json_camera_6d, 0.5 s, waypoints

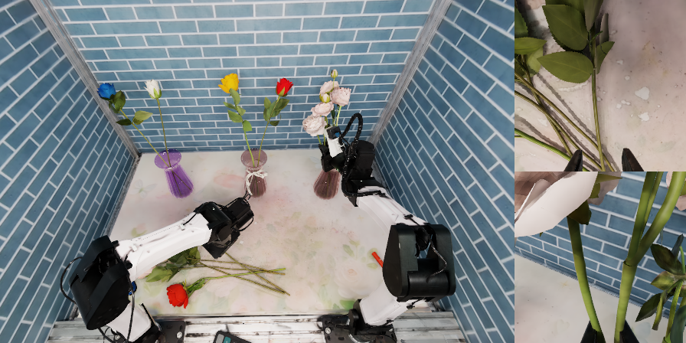R 234 -90 816, -32 -57 75, 91 -42 8, 14. L -116 242 771, -9 47 88, 67 -62 40, 30. Camera 846, -2 -63 -78
{"right": {"position": [0.234, -0.090, 0.816], "rotation": [-0.271, -0.708, -0.652, 0.906, -0.416, 0.075], "gripper": 0.014}, "left": {"position": [-0.116, 0.242, 0.771], "rotation": [-0.734, -0.628, 0.257, 0.673, -0.623, 0.400], "gripper": 0.030}}

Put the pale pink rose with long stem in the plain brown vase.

{"right": {"position": [0.245, -0.089, 0.831], "rotation": [-0.198, -0.713, -0.672, 0.924, -0.364, 0.115], "gripper": 0.000}, "left": {"position": [-0.111, 0.252, 0.771], "rotation": [-0.777, -0.581, 0.242, 0.616, -0.623, 0.482], "gripper": 0.030}}
